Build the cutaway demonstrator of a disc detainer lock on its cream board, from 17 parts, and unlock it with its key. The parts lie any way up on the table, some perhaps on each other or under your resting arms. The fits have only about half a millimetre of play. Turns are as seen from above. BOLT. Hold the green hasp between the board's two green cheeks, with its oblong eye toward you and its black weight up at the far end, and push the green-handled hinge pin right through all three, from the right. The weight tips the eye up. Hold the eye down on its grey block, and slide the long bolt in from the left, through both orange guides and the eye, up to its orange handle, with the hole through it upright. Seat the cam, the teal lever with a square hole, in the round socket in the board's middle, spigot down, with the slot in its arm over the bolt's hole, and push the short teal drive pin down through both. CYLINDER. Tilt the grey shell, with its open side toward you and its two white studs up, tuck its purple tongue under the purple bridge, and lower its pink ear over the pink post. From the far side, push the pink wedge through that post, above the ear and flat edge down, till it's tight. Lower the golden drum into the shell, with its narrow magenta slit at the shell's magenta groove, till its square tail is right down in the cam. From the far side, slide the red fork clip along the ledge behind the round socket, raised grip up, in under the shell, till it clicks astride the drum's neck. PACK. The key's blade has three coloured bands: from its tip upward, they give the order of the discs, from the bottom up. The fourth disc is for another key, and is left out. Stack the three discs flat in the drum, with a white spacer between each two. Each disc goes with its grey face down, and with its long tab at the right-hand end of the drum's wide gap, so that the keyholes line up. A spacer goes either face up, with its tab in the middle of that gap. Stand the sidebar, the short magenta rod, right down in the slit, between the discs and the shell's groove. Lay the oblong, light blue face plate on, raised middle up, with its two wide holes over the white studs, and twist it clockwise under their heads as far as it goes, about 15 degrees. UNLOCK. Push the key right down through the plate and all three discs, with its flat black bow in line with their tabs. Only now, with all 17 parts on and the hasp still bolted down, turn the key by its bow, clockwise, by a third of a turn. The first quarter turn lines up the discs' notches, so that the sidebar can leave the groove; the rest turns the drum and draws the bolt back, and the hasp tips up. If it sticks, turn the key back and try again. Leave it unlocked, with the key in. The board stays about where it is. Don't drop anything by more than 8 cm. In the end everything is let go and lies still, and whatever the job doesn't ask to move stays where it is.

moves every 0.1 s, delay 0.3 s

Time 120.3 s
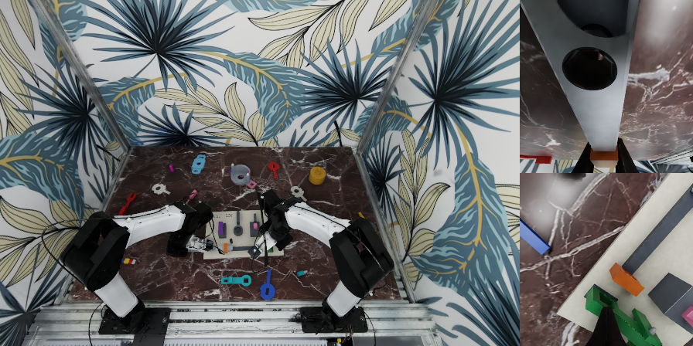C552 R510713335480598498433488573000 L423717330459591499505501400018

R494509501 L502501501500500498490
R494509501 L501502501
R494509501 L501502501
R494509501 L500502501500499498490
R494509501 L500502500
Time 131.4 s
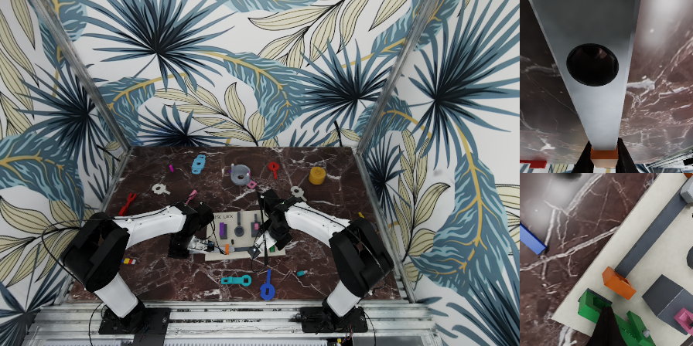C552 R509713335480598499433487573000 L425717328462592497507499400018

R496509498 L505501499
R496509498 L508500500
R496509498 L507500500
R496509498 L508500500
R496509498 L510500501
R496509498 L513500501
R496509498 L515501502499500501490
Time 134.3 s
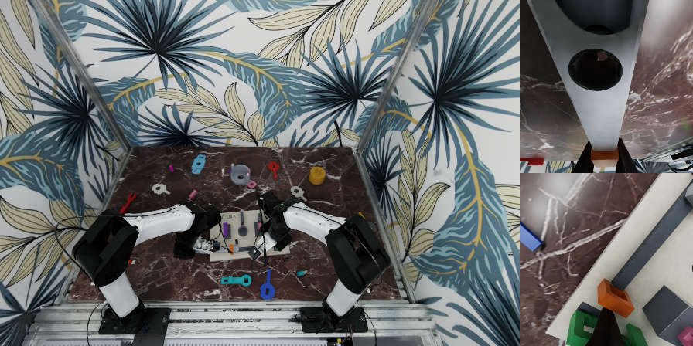C552 R511716336483599499432489573000 L429716327459591494510498401018

R493498497499499503500 L500499500
R492498497499499503500 L500499500501499500490
R492498497499499503500 L500499499
R492498497499499503500
R493498497499499503500 L500500499501500499490
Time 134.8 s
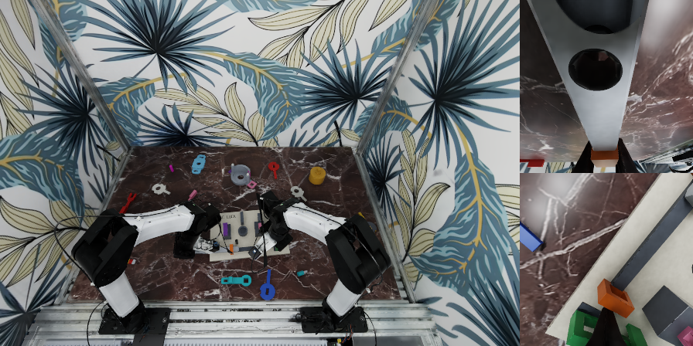C552 R510716336483599499432489573000 L429717327460591494510498401018

R493498497499499503500
R493497497499499503500 L500500498
R493498497499499503500 L500500498
R493498497499499503500 L500501498500499500490
R493498497499499503500 L499501497
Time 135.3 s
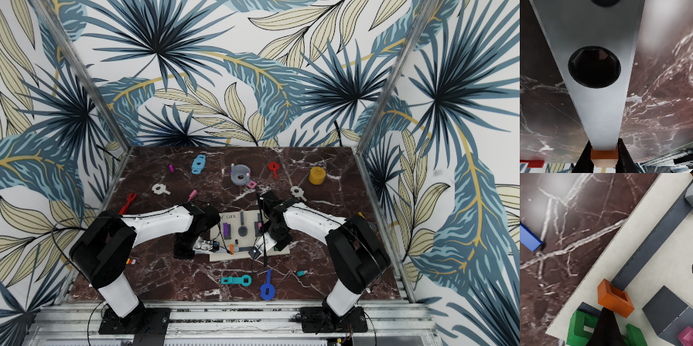C552 R510716336483599499432489573000 L429717327461592495510499401018

R493498497499499503500 L499501497501499499490
R493497497499499503500 L499501497
R492498497499499503500 L499502497
R492498497499499503500 L498502497
R493498497499499503500 L498502497
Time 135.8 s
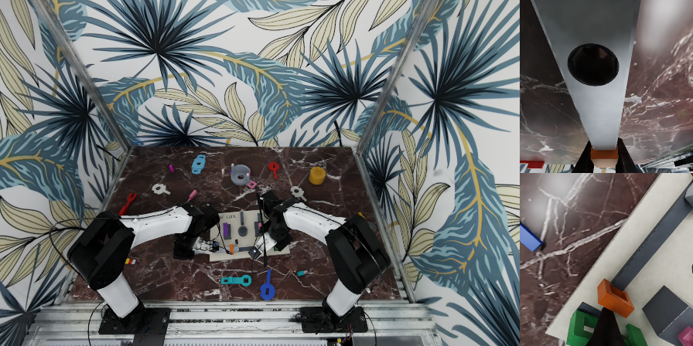C552 R510716336483599499432489573000 L429717327462592496510500400018

R493497497499499503500 L498502497
R493498497499499503500 L497502497
R492498497499499503500 L500501497
R492498497499499503500 L503500498
R493498497499499503500 L506500499
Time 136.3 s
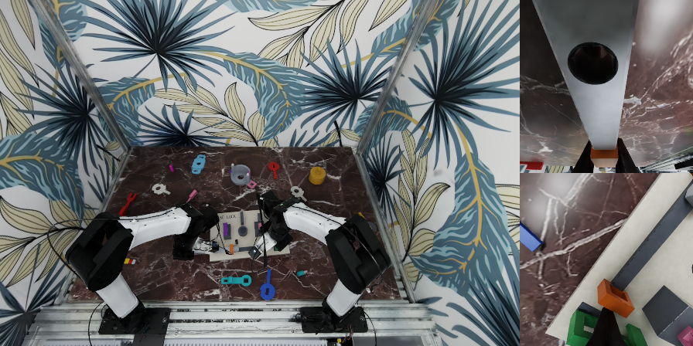C552 R510716336483599499432489573000 L429717327463593497510501401018

R493498497499499503500 L505500500
R493498497499499503500 L506500501
R493498497499499503500 L508500502
R492498497499499503500 L511500502
R493498497499499503500 L513500503
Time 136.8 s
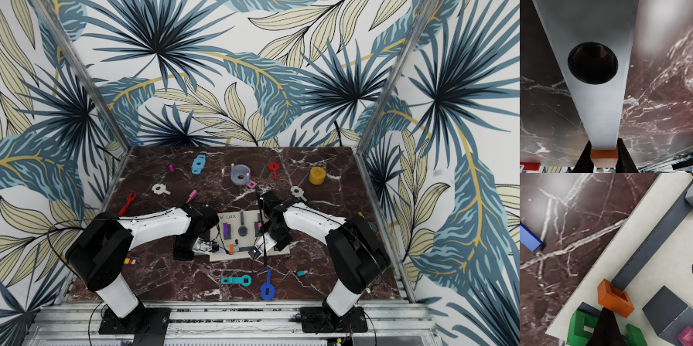C552 R510716336483599499432489573000 L429717326463593496512500401018

R493498497499499503500 L516500504
R493498497499499503500 L519501505500501501490
R492498497499499503500 L521501505
R493498497499499503500 L524502505
R493498497499499503500 L527502505
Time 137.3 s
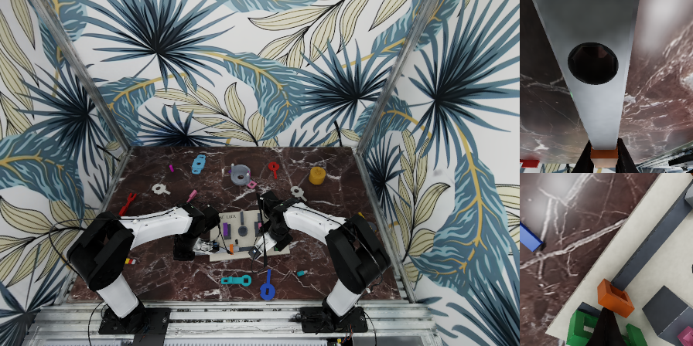C552 R510716336483599499432489573000 L430717326461592495513500401018

R492498497499499503500 L530503506501501497490
R492498497499499504500 L532504507501501497490
R491498497499499504500 L500500500500500500490
R491498498499498504500 L500500500500500500490
R490498498499499504500
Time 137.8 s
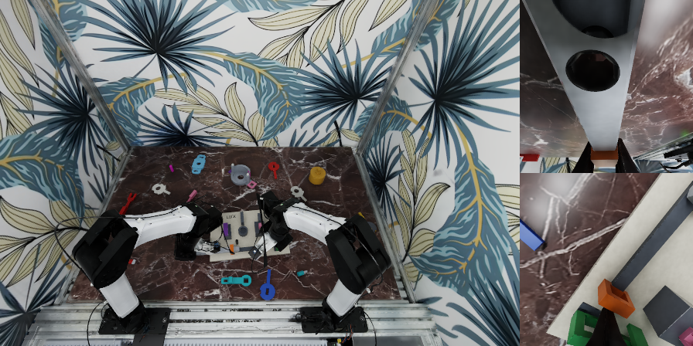C552 R511716336484599499432489573000 L430715325457590493514499401018

R491497498499499504500 L502498501
R491497498499499504500 L502498501
R491497498499499505500 L502499502
R491497498499499504500 L502499502
R491497498499499504500 L502500503501501500490
R491497498499499504500 L502500503
R491497498499499504500 L502501503
R491497498499499504500 L502500503502501499490
R491497498499499504500 L502500503
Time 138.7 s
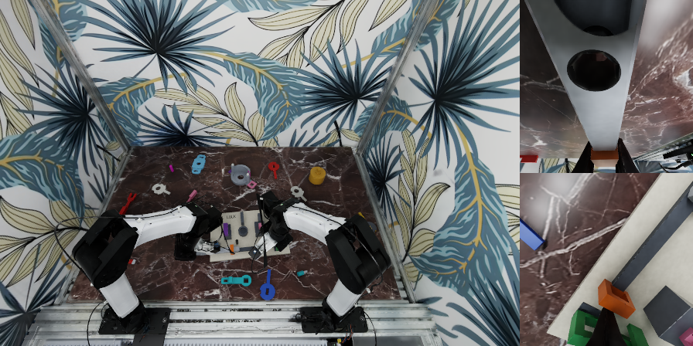C552 R511716336484599499432490573000 L430716325458591493514498401018

R491497498499499505500 L503499503
R491497498499499505500 L503499503
R491497498499499504500 L502499504
R491497498499499504500 L503500504502502499490
R491497498499499504500 L503500504503502499490
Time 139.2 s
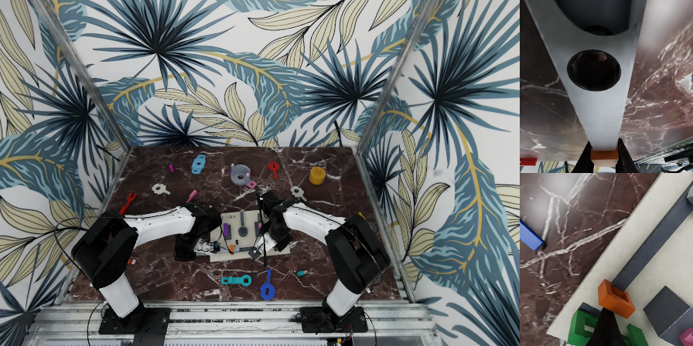C552 R511716336484599499432490573000 L430717325459591493514499401018

R491497498499499505500 L503500504503502499490
R491497498499499505500 L503500504502502499490
R491497498499499504500 L503500505502502499490
R491497498499499504500 L503501505503502499490
R491497498499499504500 L503501505503502498490
R491497498499499504500 L502501504503502498490
R491497498499499505500 L502502504502502499490
R491497498499499505500 L502502504502502499490
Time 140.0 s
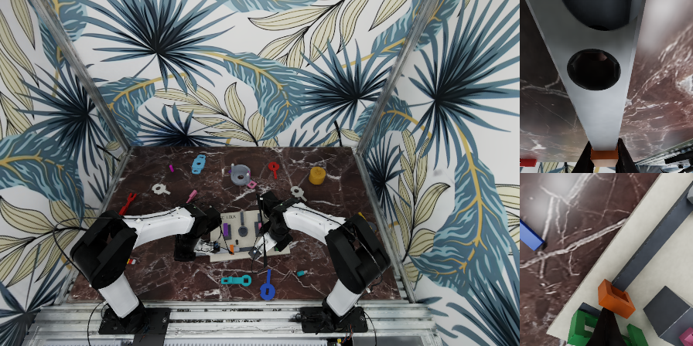C552 R511716336484599499432490573000 L430717325460591494514499401018

R491497498499499504500 L502503504
R491497498499499504500 L502503503
R491497498499499504500 L505502503
R491497498499499505500 L507502504
R491497498499499504500 L510501504
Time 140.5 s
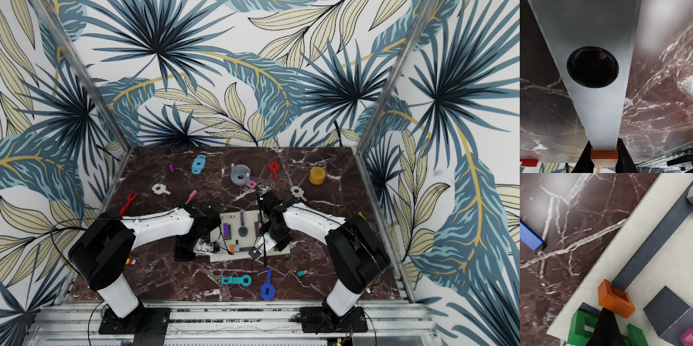C552 R511716336484599499432490573000 L430717325461592495513500401018

R491497498499499504500 L511501504
R491497498499499504500 L512501504
R491497498499499504500 L513501505
R491497498499499504500 L516501505
R491497498499499505500 L519501505
R491497498499499504500 L522502505501502500490
R491497498499499504500 L525502506
R491497498499499505500 L528502506
R491497498499499505500 L528503507502502498490
R490497498499499505500 L500500500500500500490
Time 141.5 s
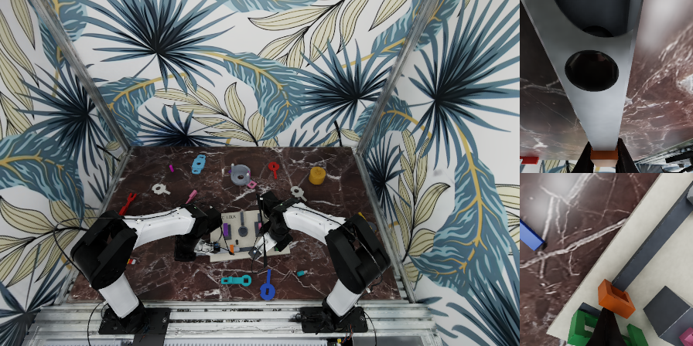C552 R511716336484599499432490573000 L430716325459591494513500401018

R489497498499499505500 L500500500
R489497498499499505500
R489497498499499505500 L502499501
R489497498499499505500 L502499501
R489497498499499505500 L502499501
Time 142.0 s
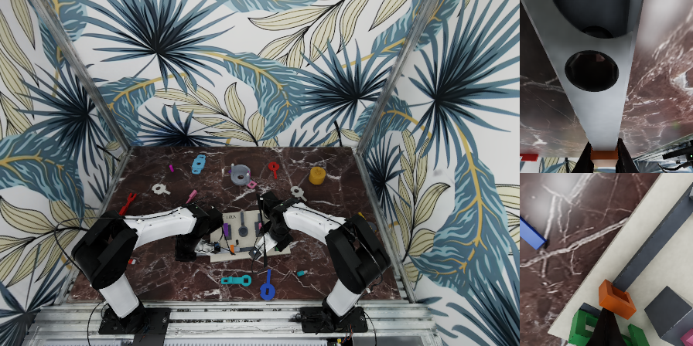C552 R511716335485599499432490573000 L430716325458591494514500401018

R489497498499499505500 L502502503500501498490
R489497498499499505500 L503505505501502496490
R490497498499499505500 L502507505501502495490
R490496498499499505500 L502507505501502494490
R490496498499499505500 L501507503500501495490
R490496498499499505500 L500507500499501495490
R490496498499499505500 L500505498499500496525
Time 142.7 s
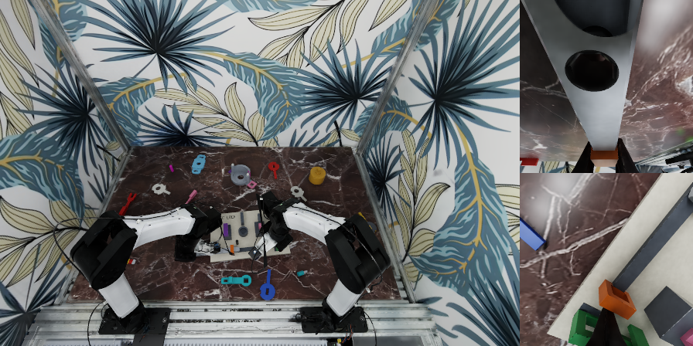C552 R511716335485599499432490573000 L430717325460592495513500401018

R490496498499499505500 L500504497498499497525
R490496498499499505500 L497503495497499500518
R490496498499499505500 L490505491494499504500
R490496498499499505500 L487505489494500505500
R490496498499499505500 L486504489493500506500
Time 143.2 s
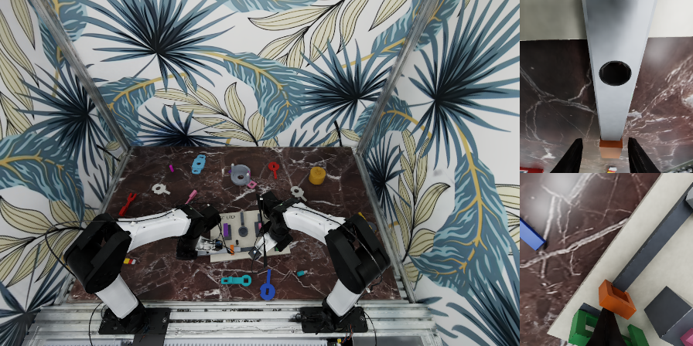C552 R511716335485599499432490573000 L434718328469595501511504401041

R490496498499499505500 L488495485492501499500
R490496498499499505500 L490484483492502491500
R490496498499499505500 L496480488496503483500
R490496498499499505500 L503478495500503478500
R490496498499499505500 L506485496501504477500
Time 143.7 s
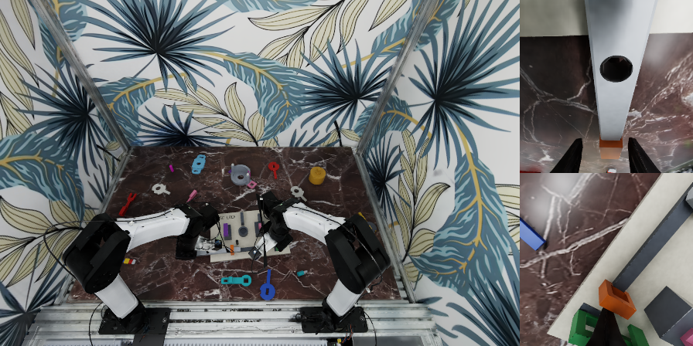C552 R511716335485599499432490573000 L432718327471596498512501401042

R490496498499499505500 L508491496500504476500
R490496498499499505500 L509493497500504476500
R490496498499499505500 L510491499501504475500
R490496498499499505500 L508491500503503476500
R490496498499499505500 L505491500503501477500
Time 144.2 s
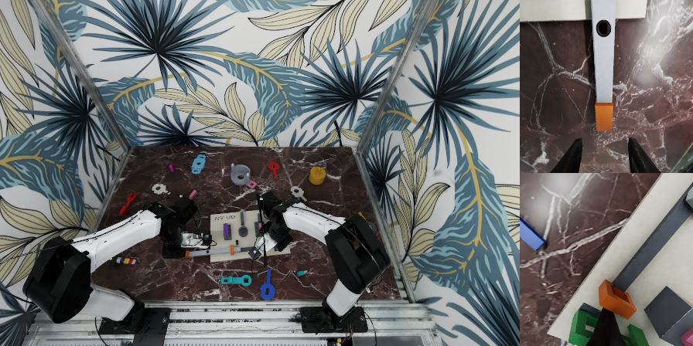C552 R511716335485599499432490573000 L431710326497600499513500401042

R490496498499499505500 L506494499502502484500
R490496498499499505500 L508497500501503490500
R490496498499499505500 L509500499500503494500
R490496498499499505500 L507501499500502496500
R490496498499499505500 L506501499500502497500
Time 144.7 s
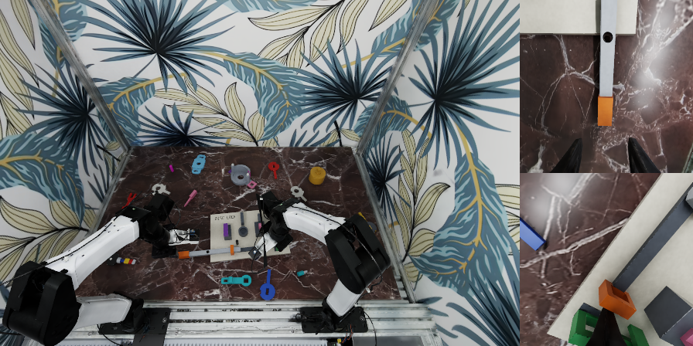C552 R511716335485599499432490573000 L430707326521598502515499401042

R490496499499499505500 L505501500500501497500
R490496498499499505500 L504501500
R490496498499499505500 L503501500
R490496499499499505500
R490496498499499505500
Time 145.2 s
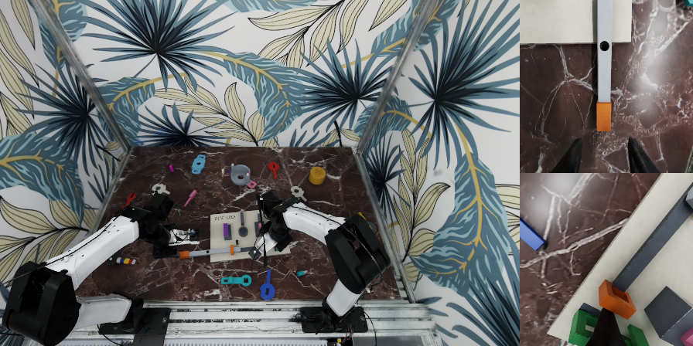C552 R511716335485599499432490573000 L431707326524597502513498401042

R490496498499499505500
R490496498499499505500
R487494500500499506500
R484492501500499506500
R480492501500499506500
R476492502500500506500
R472492502500499506500
R468492502501499507500
R465492503501499509500
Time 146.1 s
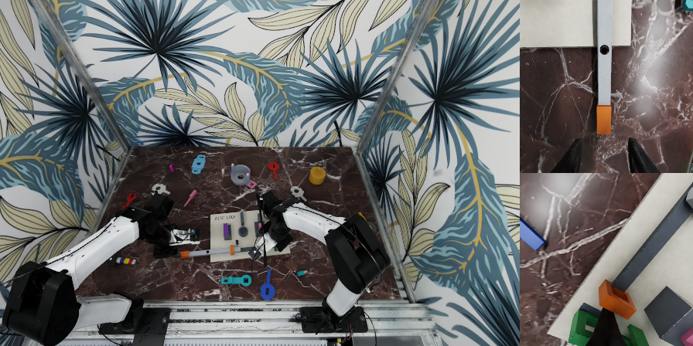C552 R511716335485599499432491573000 L432707326526597502513499401042

R463493504501500510500
R461493505501500511500
R459493506502500511500
R456493507502499512500
R454493508503499513500
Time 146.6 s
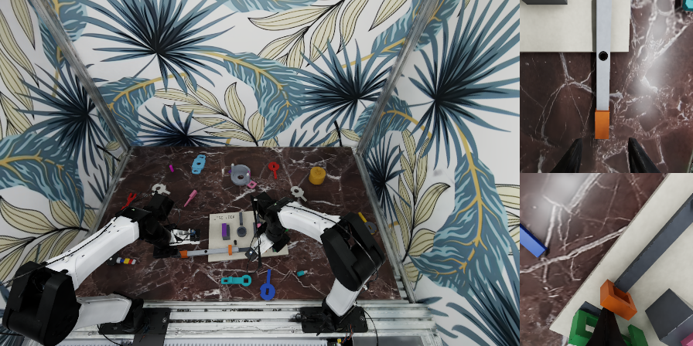C552 R509716334490599497432495573000 L432707326526597502513498401042

R453492509503499514500
R452492511504499515500
R454492512504499515500
R457492513505499516500
R464493512505499516500
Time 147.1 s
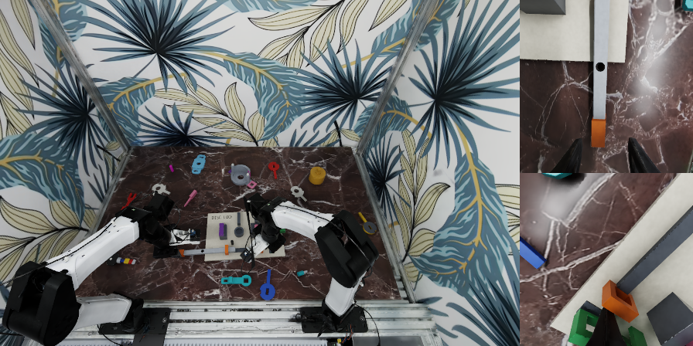C552 R506716333493600495431498573000 L432707326526597502512498401042

R470493511504499517500
R473494510504499517500
R474494510504499517500
R476495510504499516500
R479495510503499515500
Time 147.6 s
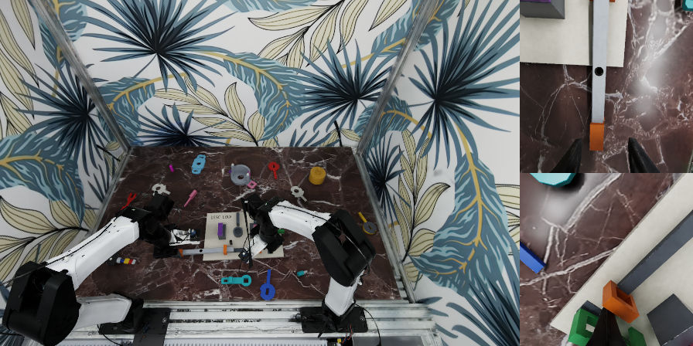C552 R505716333493600495431499573000 L432707326526597502512498401042

R482496510503499514500
R482498512503499512500
R482500514504500510500
R482500514504500509500
R482500514504500509500
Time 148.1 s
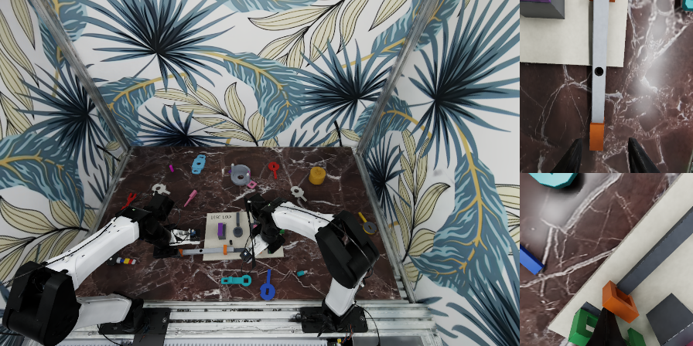C552 R505716333489599495431496572000 L432707326526597502512498401042

R482500514504500509500
R482500514504500509500
R482500514504500509500
R482500514504500509500
R482500514504500509500
R482500514504500509500
R476497513504501508500 L498500501501503496500
R470495512504501507500 L496500502502505492500
R466494511504501507500 L494502502501505489500
R461494511505501508500 L493502503500505487500
R456493510506500510500 L494501501500506486500
R452492510506499512500 L495500499500506485500
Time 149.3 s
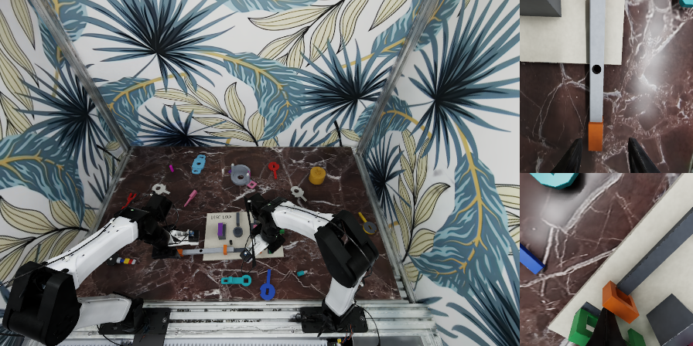C552 R505716333490599494431498572000 L431708326528596501511498401042

R454491511506499514500 L496499499501506485500
R457491513505500515500 L497498500502506484500
R471492512506500517500 L497498500502506484500
R483493509506499518500 L496498500502506484500
R492495506506500518500 L496496504504506485500
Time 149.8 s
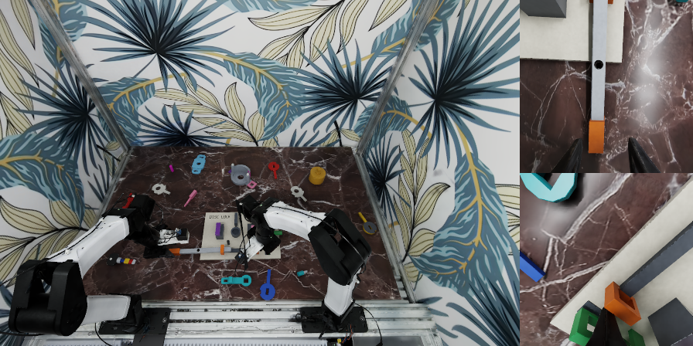C552 R503716332495600494431501572000 L426709327541591500509496400042

R500496503504500515500 L495493509505505485500
R501482500501501509500 L496493509505505486500
R501470498499501505500 L497493508505504488500
R501462498 L498493506504504489500
R501465503 L500492504503503492500
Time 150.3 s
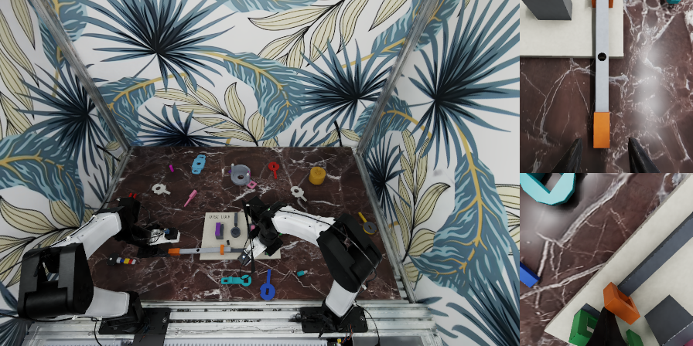C552 R502716331484599498431490571000 L422711328554584500505497400042

R508468505504502496500 L500494503502501493500
R518475504504502490500 L500495501502500493500
R522476505504502487500 L499497500501499493500
R524477508506503486500 L500498499501499494500
R525480509507503486500 L501498498500500494500
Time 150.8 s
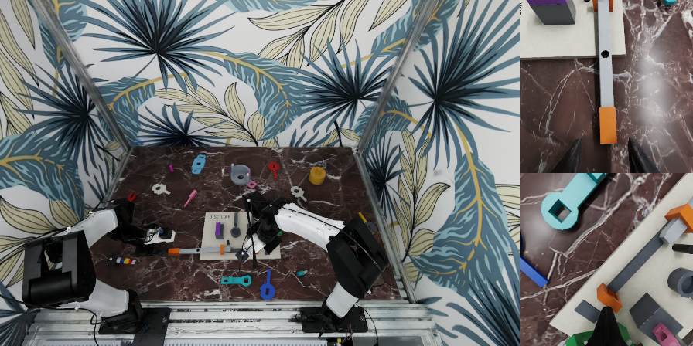C552 R499708330476597494430487571000 L420712330560580500501500400042

R526482509507503487500 L501498498500500495500
R525485509506504488500 L501498498500499495500
R524486512507503486500 L500499499500499494500
R524486515508502484500 L499500500500500492500
R525487517508501481500 L498501500501500491500
